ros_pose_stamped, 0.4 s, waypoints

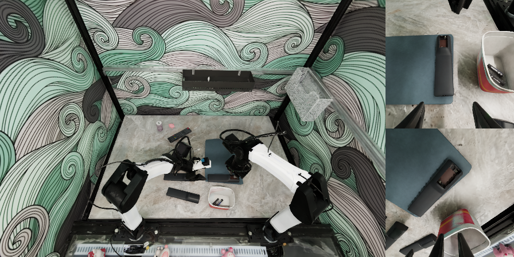R 231 -150 138, -2 1 -100, -73 -69 1, 18. L 256 -5 94, -3 -79 -61, -100 5 -1, 57. Camera -119 64 901, 64 -1 -77, 1 -100 2
right_pose: {position: {x: 0.2309, y: -0.1495, z: 0.1385}, orientation: {x: 0.918, y: -0.397, z: -0.010, w: 0.001}}
right_gripper: {position: 0.0184}
left_pose: {position: {x: 0.2557, y: -0.0050, z: 0.0942}, orientation: {x: 0.617, y: -0.652, z: 0.309, w: 0.315}}
left_gripper: {position: 0.0570}

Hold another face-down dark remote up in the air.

right_pose: {position: {x: 0.2310, y: -0.1494, z: 0.1386}, orientation: {x: 0.918, y: -0.397, z: -0.010, w: 0.001}}
right_gripper: {position: 0.0181}
left_pose: {position: {x: 0.1749, y: 0.0907, z: 0.0692}, orientation: {x: 0.547, y: -0.672, z: 0.313, w: 0.389}}
left_gripper: {position: 0.0567}
